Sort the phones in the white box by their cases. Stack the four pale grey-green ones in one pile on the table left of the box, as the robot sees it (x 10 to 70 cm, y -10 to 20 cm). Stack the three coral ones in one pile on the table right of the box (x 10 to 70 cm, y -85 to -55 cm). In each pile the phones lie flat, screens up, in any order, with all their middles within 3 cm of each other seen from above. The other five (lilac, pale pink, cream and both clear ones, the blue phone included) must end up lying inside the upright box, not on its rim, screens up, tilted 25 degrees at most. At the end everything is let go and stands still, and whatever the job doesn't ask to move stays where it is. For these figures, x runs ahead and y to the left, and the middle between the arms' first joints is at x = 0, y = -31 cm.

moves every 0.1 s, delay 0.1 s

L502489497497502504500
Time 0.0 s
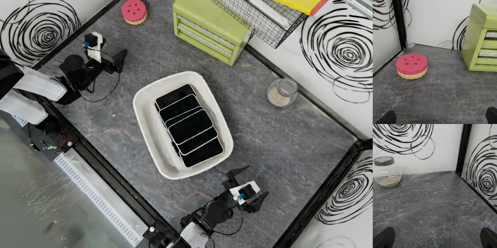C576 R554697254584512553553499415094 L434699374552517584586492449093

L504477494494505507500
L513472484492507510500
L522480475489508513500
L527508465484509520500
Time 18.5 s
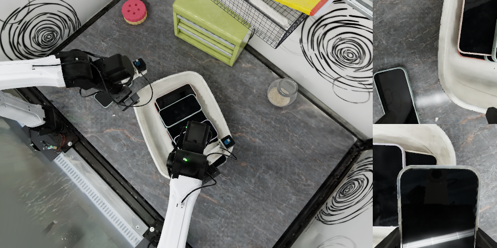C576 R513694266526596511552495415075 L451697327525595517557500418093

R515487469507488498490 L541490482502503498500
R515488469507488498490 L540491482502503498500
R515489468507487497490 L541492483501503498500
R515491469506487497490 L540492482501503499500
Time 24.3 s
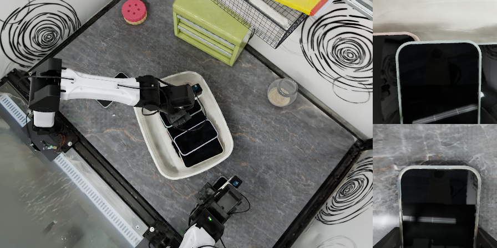C576 R525724240523594525573500432079 L493716316531594511549495413080

L500500498500500500489
L500500498500500500489
L500500498500500500489
R499488498 L500487498
R499475499 L500473498
R500462500499503500489 L498459499
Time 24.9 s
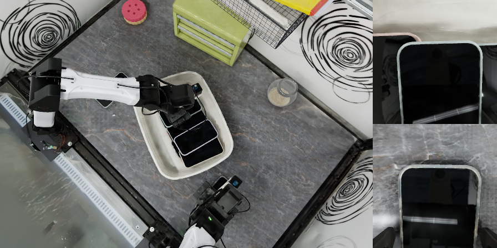C576 R525723240522594524573500432093 L493716316530595511549495413074

R501454500498505499489 L498446500
R498456496494509500474 L491440503501500497490
R494458492491513501480 L482438504501500496490
R491461495490516501470 L470441507501500496490
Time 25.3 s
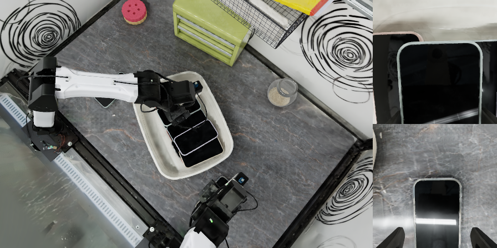C576 R527709242526594524571498430068 L491709316527596510549495413074

R490463497489518501479 L463444511501499495490
R486473507488519501469 L456455514502497496490
R485481513488520500479 L453466514502495498490
R483490520488521499473 L453474513503494499490
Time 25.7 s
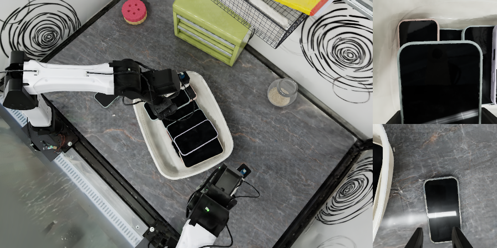C576 R524697248527595514563493423028 L480698318528595510550494414074

R485495522489523497483 L455478513503493498490
R486497524490523496486 L455479514504493497490
R487498525491523495500 L455479516504492496490
R487502524493520495500 L456480517505491496490
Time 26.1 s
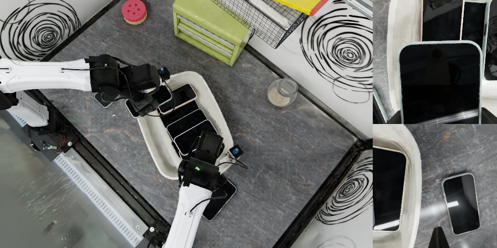C576 R518696260528596500552485416000 L465696320525596511554495416074

R488506524494517495500 L456481517505491496490
R492515513495513496500 L456483517505491497490
R497521504496509496500 L455484516504491498490
R501516497497506496500 L455485516504491498490
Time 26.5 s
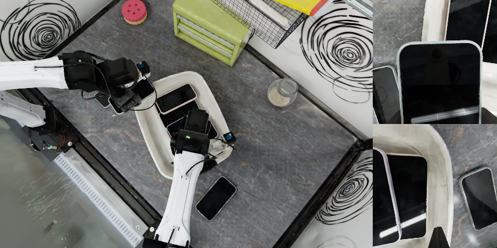C576 R514700269529596492541480411000 L451695324525596514560496420074

R502509496498504496500 L454487515505492498490
R502505496498503496500 L453490515505492499490
R502503495498502497500 L453493514505493499490
R501503494497502497500 L455498514505493499490
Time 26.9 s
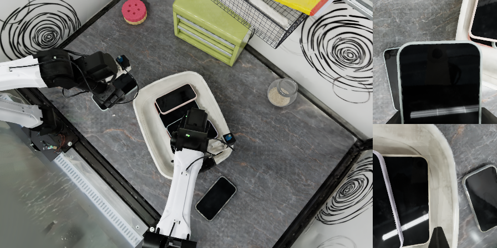C576 R514702269529595492538481409000 L437694328524595517567497426074

R501503493497501497500 L456504513505494500490
R501503494497501498500 L461512512505495500490
R501502495497501498500 L468518511504496500490
R501500497 L481511509504498499490
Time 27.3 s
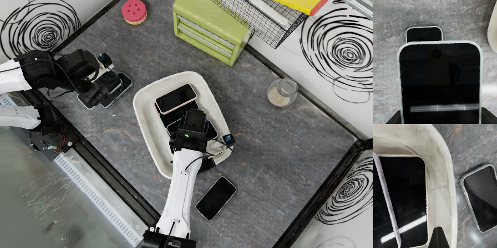C576 R514703269531595490536479409000 L423699330521596520572499431074

R500500497 L494510509505500497490
R500499498 L504508509506501494490
L505511508506501494490
L505507508505500494490
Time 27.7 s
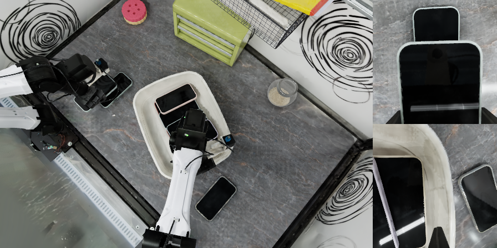C576 R514703268532594489535477409000 L417707331518596519573501431074

L507502509505500494490
L508499509505499494490
L508499508505500494490
L507500507504500495490
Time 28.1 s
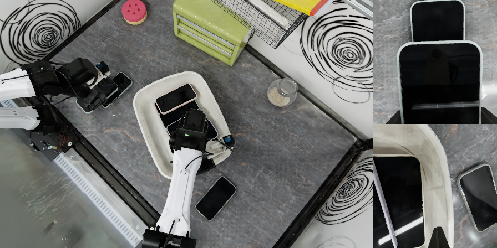C576 R514703268532594488535477409000 L417712331519596520573500431074

L506500507504500495490
L506499507504499495490
L506499507504499496490
L506496507504499496490
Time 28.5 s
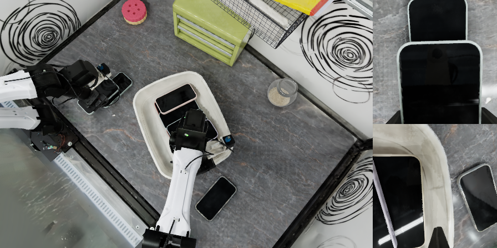C576 R514703268532594488535476409000 L417715331519596521572500431074

L507494507504499496490
L506492506504499496490
L505492506503499497490
L505492506503499497490
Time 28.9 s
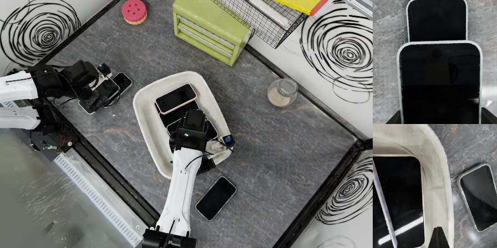C576 R514703268532594488535477409000 L418715331520596521572500431074

L505492506503499497490
L505492505503499497490
L504493505503499497490
L503493505503499498490
L503494504502500498490
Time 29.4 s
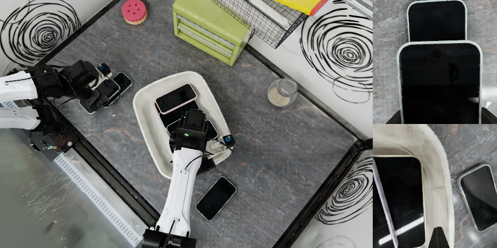C576 R514703268532594488535477409000 L418715332521595522572500431074

L502496503
L502496502
L503496502
L502497501
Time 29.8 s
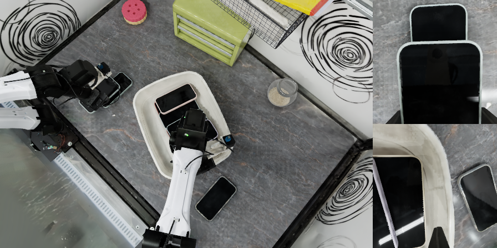C576 R514703268532594488535477409000 L418714332522595523573500431074

hold
hold
hold
R506508501500499501500 L506501506
R512516502501498501500 L513501512500499500490
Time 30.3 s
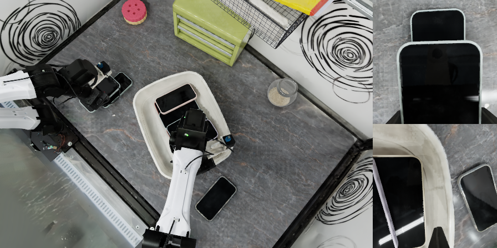C576 R514703268532594488535477409000 L419713333523595524573500431074

R513523503501497500500 L521502519
R513528501500497501500 L526503523
R508527501500497501500 L523507520500499499490
R506525502 L518512514
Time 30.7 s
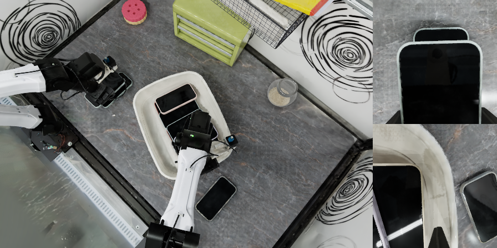C576 R517708268532594489537477410000 L424714338521595524574501433074

R503521501 L511515506
R502518501 L506517502
R501516500 L502517499
R501514499 L498520496
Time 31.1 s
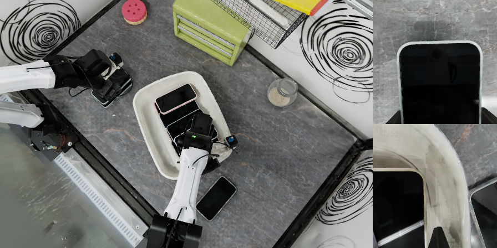C576 R519713269532594490538477411000 L428716342523594526574500433074

R500512498 L495520494
R500511497 L495517494498501502490
R500509497 L495514495
R500508496 L495512495
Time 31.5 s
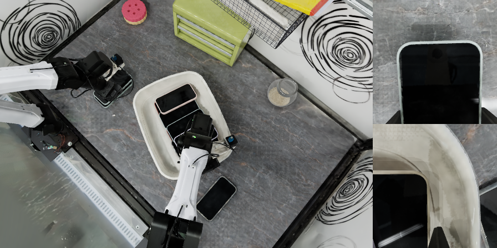C576 R519715270532594490538478410000 L429719342523594526574500433074

R500507496 L495512494497501502490
R499506496 L494512494497500503490
R499506495 L493512493497500503490
R499505496 L494511493497500502490
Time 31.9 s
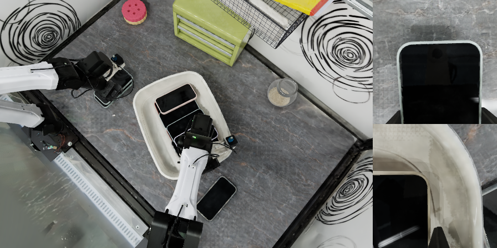C576 R519716270532594491539478410000 L429720342523594526574500433074

R499504496 L496507495
R500502496 L499503498
R500501496 L501500500500500500521
R500501496 L501500500500500500521
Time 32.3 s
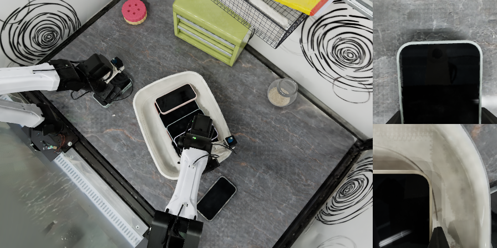C576 R519717270531595492539479410000 L427722341522595524574500433077

R500501496 L500500500500500500515
R500501496
R501500496 L498501498
R500500496 L498501498
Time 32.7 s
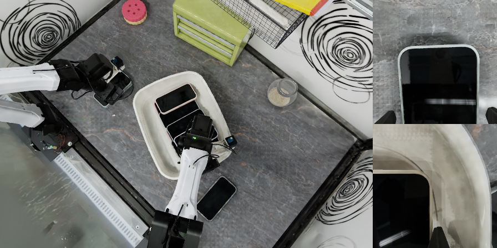C576 R518717270531595492539479410000 L428721341523594525574499433093

R499500500501500501500 L498489498
R497501504503500502500 L498477498
R495500508506500503500 L499463499
R494499512508500503500 L502453500
R493498516511500504500 L505453498500503501484
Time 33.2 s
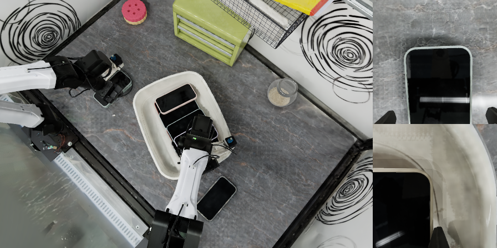C576 R518718270530595492539480410000 L428715342523594525574499433093

R493496519513500504500 L505458494499506504484
R494494519512500504500 L511466492499507505477
R495492519511499503500 L518471490499509506485
R495492519510499502500 L525481490499509506477
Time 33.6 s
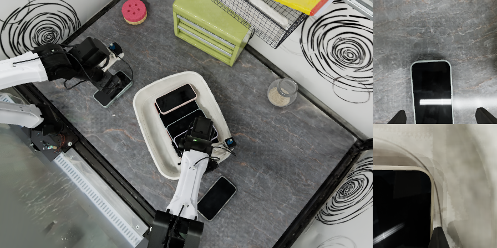C576 R517719270527596494539483409000 L434701342526593525571499430068

R496492519510499501500 L529485492499508506484
R496491519510499501500 L532490494500508505477
R496491519510499501500 L534491495501507504485
R497491517510499501500 L536494495502507504477
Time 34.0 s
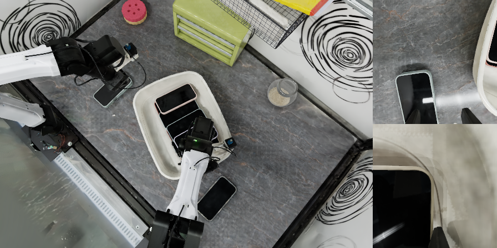C576 R517719270527596494539484409000 L445697340525594522564500423039

R498492516509500501500 L537495496502507503484
R499494514507500500500 L538497496502507503480
R500497511505500500500 L537497497502507503488
R500498508503500499500 L538497496502508503488
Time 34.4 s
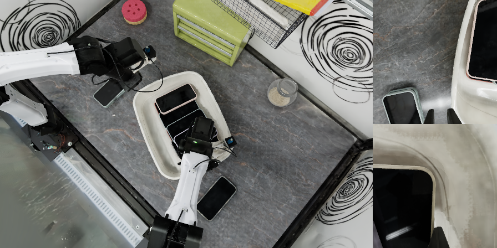C576 R516718272525597500539490409000 L458696339525595520558502419009

R501498506 L538497496503508503495
R503490500 L538500496503509503500
R504481495 L537503495503509503500
R504468495 L532513496502506503500
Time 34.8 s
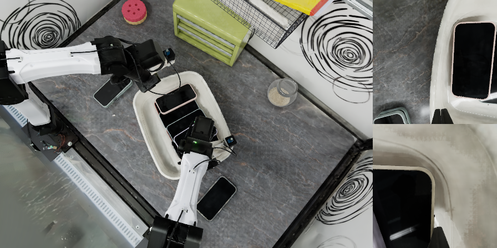C576 R516717273525597502539492408000 L472696338526595519551504414000

R503458493 L527521496502504503500
R494461496497498499515 L516528498501502503500
R483470495495496499515 L511529500
R473484497494495499540 L507517501
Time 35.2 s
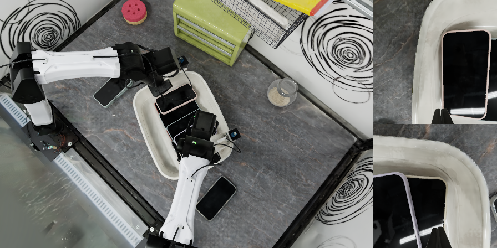C576 R516704279527595513540501409008 L480703336523596518548505412000

R469493500494495498530 L503511501
R480497496494499498516 L502506500
R486501497494500497529 L501506500
R490504497494501496529 L499506500
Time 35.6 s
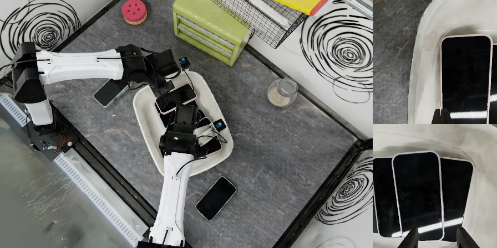C576 R506699284525595518548504412050 L481705337525595519548505412000

R489506498494500496515 L499507499
R491507497493501496500 L498506499
R496507496493501495522 L499505499
R500507495493502495522 L499503499
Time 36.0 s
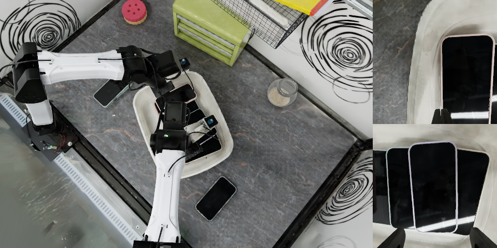C576 R500699287524595520550506413077 L481706337525595519548506412000

R501507493493502495512
R501507494493502495500
R501507494493501495500
R501507495493501495500
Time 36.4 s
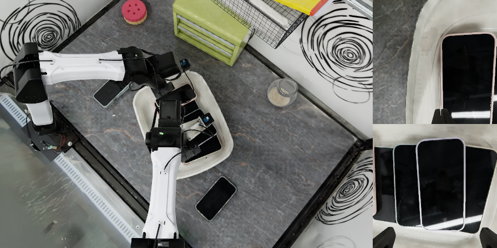C576 R497699289524595521550506414093 L481707337524595520547506412000

R502507494493501495500
R505507493493502495500
R507507491493502495500
R508507490493502495500
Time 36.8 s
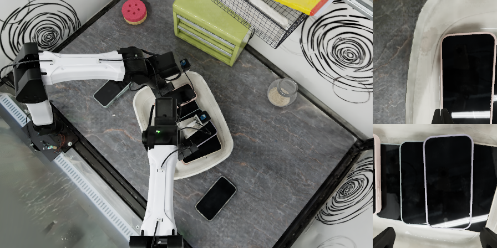C576 R496699290524594522551507414093 L481707336524595520547506412000

R508507490493502495500
R508507489493502495500
R508507489493501495500
R507506490493501496500
R505505492494501497500
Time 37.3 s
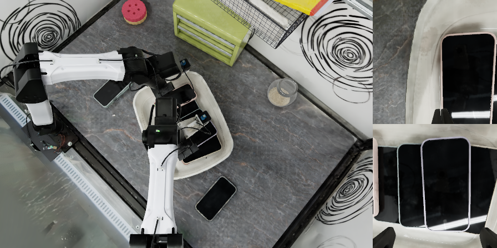C576 R497700290527594520550504414093 L481707336524595520547506412000

R503503494496500498500
R502500497
R500499498
hold
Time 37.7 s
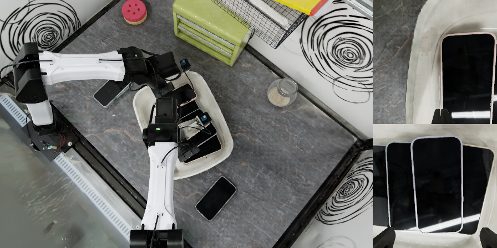C576 R498701288529594516550499413093 L481707336524595520547506412000

hold
hold
R508503505 L503505504503500501500
R516508509500498500500 L506510508506500502500
R524515515499496500500 L510517512508501504500
